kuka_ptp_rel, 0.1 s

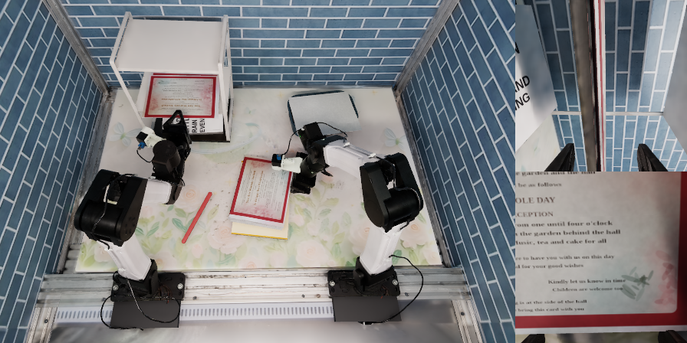R joints 21 110 67 -38 -15 -55, 334 -136 27, 7 30 -95, 97 -23 0, 82. L joints -14 103 36 66 -13 -90, 464 228 187, 100 -2 -1, 1 -1 100, 48. Camera -123 17 963, 46 -3 -89, -2 -100 2

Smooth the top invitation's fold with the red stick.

L: PTP_REL {A1 0.03, A2 0.16, A3 0.09, A4 0.08, A5 0.03, A6 0.00}
L: GRIP(46.6)
